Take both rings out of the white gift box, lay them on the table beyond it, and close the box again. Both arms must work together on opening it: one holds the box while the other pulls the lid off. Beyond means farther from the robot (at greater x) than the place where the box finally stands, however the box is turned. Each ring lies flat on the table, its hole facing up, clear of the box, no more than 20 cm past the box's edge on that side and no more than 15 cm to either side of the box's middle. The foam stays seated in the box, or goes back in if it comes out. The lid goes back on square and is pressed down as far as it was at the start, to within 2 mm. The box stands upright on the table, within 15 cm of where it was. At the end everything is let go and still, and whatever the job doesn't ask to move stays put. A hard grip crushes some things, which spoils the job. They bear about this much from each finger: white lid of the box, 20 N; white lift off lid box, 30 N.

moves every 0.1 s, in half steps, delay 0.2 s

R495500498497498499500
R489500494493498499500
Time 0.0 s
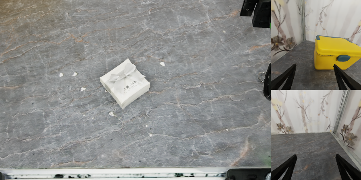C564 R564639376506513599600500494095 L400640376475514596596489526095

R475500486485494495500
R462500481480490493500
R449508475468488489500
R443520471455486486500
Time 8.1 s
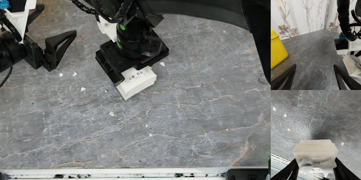C564 R493661336491599495584511553073 L459649360570524567570496429095

R500452504485528549500 L568498429506556500500
R491454504492520540500 L550500447504542500500
R487454505494516537500 L543496452506538498500
R487456505495516536500 L538494456506534498500
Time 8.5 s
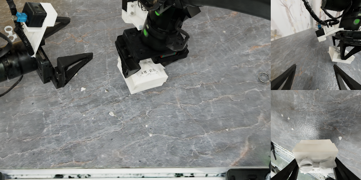C564 R498658337473595488588530537073 L469650350585523547550496413095

R491458504493516535500 L538496454506534498500
R493460505497514529500 L530494466506528498500
R490458508499512529500 L525494472506524498500
R491458504498510527500 L523494476506520498500
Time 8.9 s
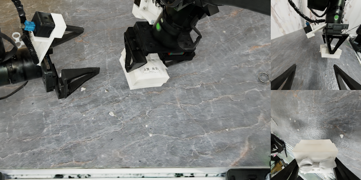C564 R499656337460591486586542527073 L474650343591523534536496407095

R491460506498510527500 L523496476504520498500
R493460505498510527500 L519496477504518500500
R493462505499510524500 L517496482504516500500
R493462503501508523500 L517498482504516500500
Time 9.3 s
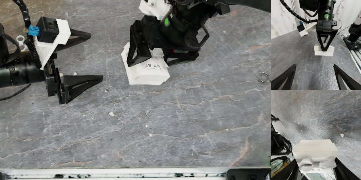C564 R500654338452586486584550520073 L477650340594522527528497404095

R491460506501508523500 L518496482504516498500
R491462506502506521500 L516496485504514498500
R489466505503504518500 L513498490504510498500
R488468503503502514500 L509498494504508498500
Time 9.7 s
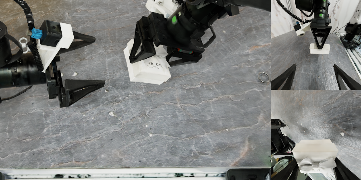C564 R501653338446583486582556514073 L478650337595522522523497403095

R490470502505500513500 L507496497504506498500
R490470502506500510500 L508494499506506498500
R490470502506500510500 L508492499506506498500
R493474503506500509500 L506494500506506498500
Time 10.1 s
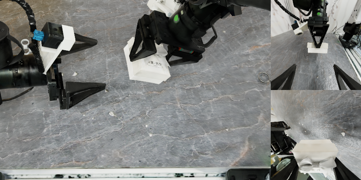C564 R500652338443581486581558512073 L479650336596522520521496402095

R494484502502500506500 L504494498
R496496502 L502496499
hold
hold
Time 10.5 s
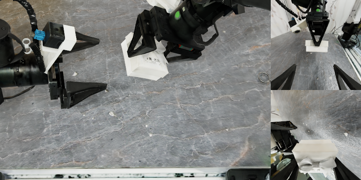C564 R499649338440579488578561514072 L479650336596521518519498402095

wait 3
L505500502
L512500502
L525500503
L535502507
L548506513499494503500
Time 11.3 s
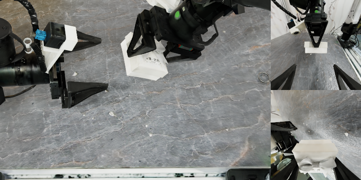C564 R499649338440579488578561513072 L481649336597520516517499401095

L552510518497492503500
L537510517496490502500
L532510520494490502500
L527512519494490502500
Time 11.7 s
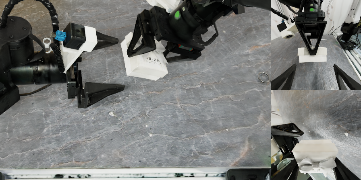C564 R499649339440579488578561513072 L489649336597520514514501401095

L529508518496490502500
L525512514496492502500
L513510512494492502500
L512508513496492500495
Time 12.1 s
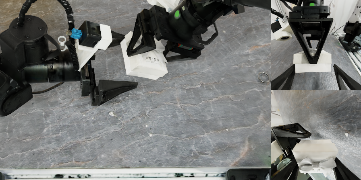C564 R499648339440579488578561514072 L494650337597521515515501401095

L512504513496492500495
L515508511496494500492
L513506510496494502494
L510506509496494502494
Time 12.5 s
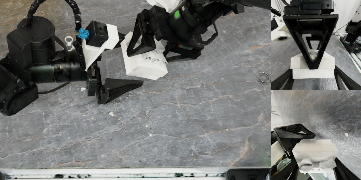C564 R499649339440579488578561513072 L497651338596521516516501401090

L507506508496494502500
L505508507494494502500
L501508508494494502500
L499508507494494502500
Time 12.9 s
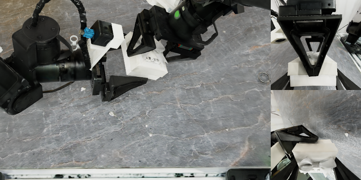C564 R499649339440579488578561513072 L499651338597520516516502401083

L499508507494494502500
L500508506494494502500
L500508506494494502500
L500508504494496502495
L499508503496496502495
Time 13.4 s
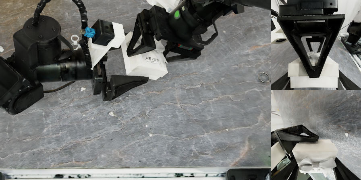C564 R499649339440579488578561513072 L499651339596520517517501402083

L500508500496498502492
L500506500498500501492
L500502500498500501492
L500500500500500500492
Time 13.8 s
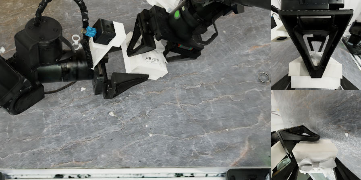C564 R499649339440579488578561513072 L499652340596521519519500402075

L500498500500500500492
L502498499500500500494
L500498500500500500495
L500498500502500499495
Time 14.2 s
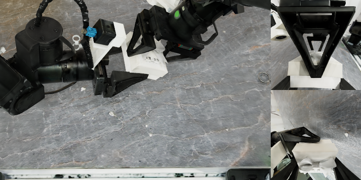C564 R499649339440579488578561513072 L499653339596522519519499402068

L500498500502500499506
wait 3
R502498499
R504496500
R506492500501500497500
R511488500500498496500
R515482500
R520478501
R524472501
R530466501 L500502496
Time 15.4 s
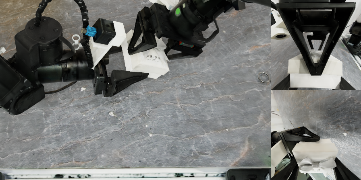C564 R500647339441580488579560514072 L499652340596521519520499402068

R530464501 L500502496
R530466499 L500502496
R521474494 L500502496
R514482486 L500502496
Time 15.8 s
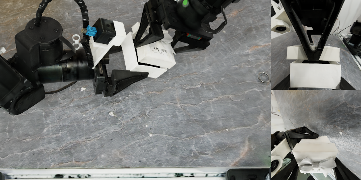C564 R503644341441580488579560513072 L499652340596521520521499402068

R509488485
R506488487
R506488489
R504488490
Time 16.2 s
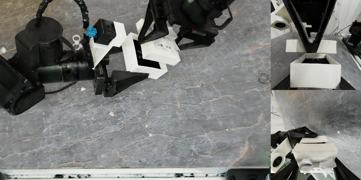C564 R504642341441580488579560513072 L499652340596521519520500402068

R505490491
R504496494
R503500497
R501504497
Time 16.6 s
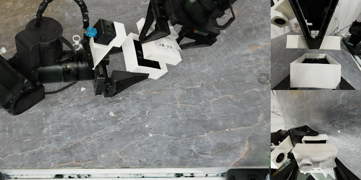C564 R505640340441580489579560515072 L499652340596521519519500402068

hold
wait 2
R511508500501502493500
R522512500502502488500
R548526500505502474500
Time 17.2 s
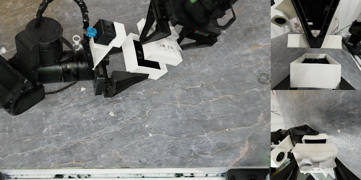C564 R505641340442580489579560515072 L499652339596521519519500402068

R568536498505500464500
R587544497505500455500
R595548496506498450500
R575538493503498460500
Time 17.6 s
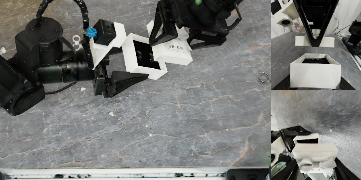C564 R511643341451587492585550515072 L499652339596521519519500402068

R573544494505498459500
R573552494506498457500
R561546495505500464500
R555556502505500465500
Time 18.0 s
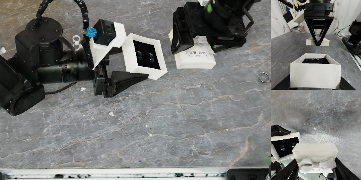C564 R522649341469595494593531517072 L499652339596521519519499402068

R549564510509500464500
R542562507507500469500
R538570508505500470500
R530576510506500472500
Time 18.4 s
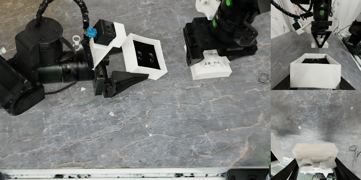C564 R530657340485599496597515517072 L499652339596521519519499402068

R522576506504500479500
R513568506503502486500
R506548510503502492500
R502536510502502495500
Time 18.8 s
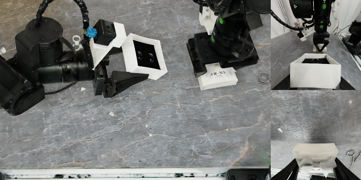C564 R535667340497600497598504519072 L499652339596521519519499402068

R502526504500502496514
R502522499498502496509
R504514494498502494512
R504508494496502495505
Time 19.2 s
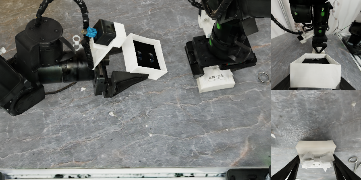C564 R535670342498600500598502519080 L499652339596521519519499402068

R503482492497502497500
R501458491
R489422494495502509495
R477394496495502519495
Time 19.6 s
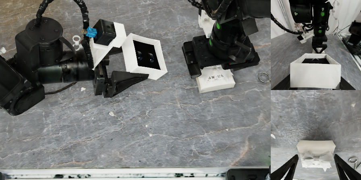C564 R535670341498600499598502519088 L499652339596521519519499402068

R465388493492502533494
R458394481485500543494
R451420475480498547494
R442438474480496551494
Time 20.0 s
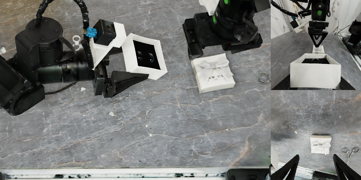C564 R531652344485599503597514518080 L499652339596521519519499402068

R435458477481496553494
R431464485482496557494
R425470491488496555494
R428476497491496551494
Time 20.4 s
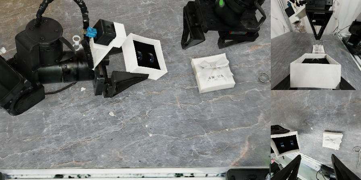C564 R525645342465594496592535517073 L499652339596521519519499402068

R440484501494498539494
R451498501493498526494
R455508497492500518494
R458514493492500512494
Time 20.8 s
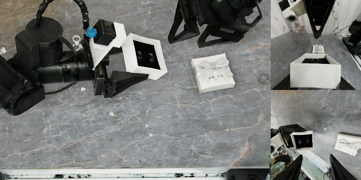C564 R517641342447584493583554517065 L499652339596521519519499402068

R462516492491500510494
R468516496490500508494
R471518497492502507494
R472520494491502506494
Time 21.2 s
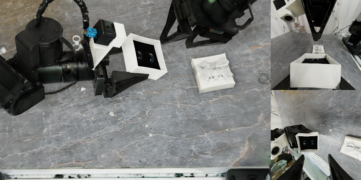C564 R512641341443582492580558518056 L499652339596521519519499402068

R471518492493502505494
R476514495493500503494
R484512498493502503494
R488512498493502503494
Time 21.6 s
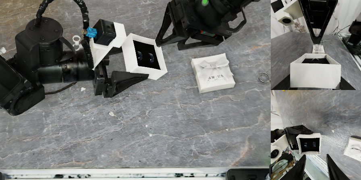C564 R510642341442581492579559517048 L499652339596521519519499402068

R488510498493500503494
R490512497493500503494
R490510497493500503494
R490508497495500504494
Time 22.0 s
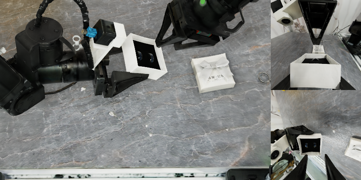C564 R509642341442581492579559517040 L499652339596521519519499402068

R493504499497500503494
R495502498499500503494
R499502498498500501494
R501502497499500498494
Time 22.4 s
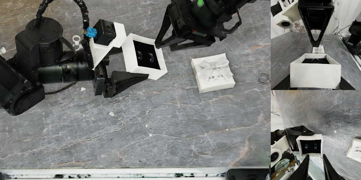C564 R508643341441580490578560515032 L499652339596521519519499402068

R501502497499500498494
R501502497499500498494
hold
hold
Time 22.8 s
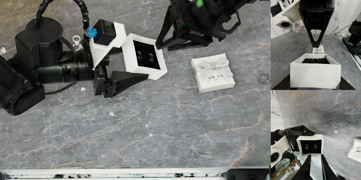C564 R508643341440580490578561515023 L499652339596521519519499402068

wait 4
R500504500
R497506499
R493512499501500502500
R488516498
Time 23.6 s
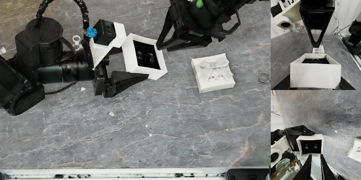C564 R507643340440580489578561515021 L499652339596521519519499402068

R484520502
R479522506
R480522508
R482524509
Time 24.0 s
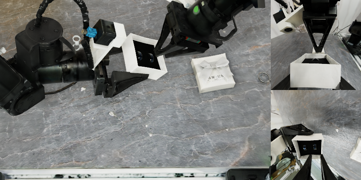C564 R506646339441580488578561514021 L499652339596521519519499402068

R482520509505502502500
R482518509505502502500
R485516510
R487512512
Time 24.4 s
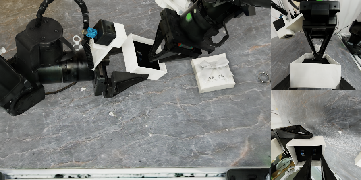C564 R504650338440579488578561514021 L499653339596522519519499402068

R491508510
R495506509
R497504508504502498495
R497502508504502498495 L501496502
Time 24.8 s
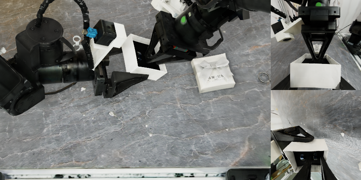C564 R502652338440579488578562514021 L499653339596522519520499402068

R497502508504502498491 L501496502
R499502507504500498492 L501494502
R499500507504500498493 L501494502
R498498505502500499495 L501494502
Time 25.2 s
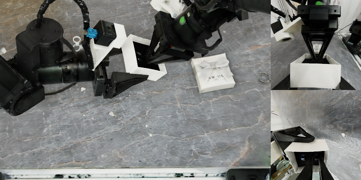C564 R501652339440579489578561514012 L499653339596522519520499402068

R500494504503500501495 L500494500
R502490506503500501495 L502494499
R509480505503500501495 L502494499
R516472507503500501506 L502494499
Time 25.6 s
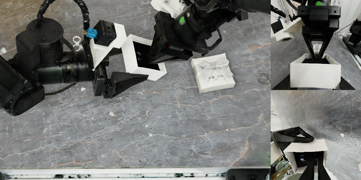C564 R502652339440579489578561514007 L499653339596522519520499402068

R525456507 L500494500
R532442509 L500494500
R536440509
R535442507
R526456500
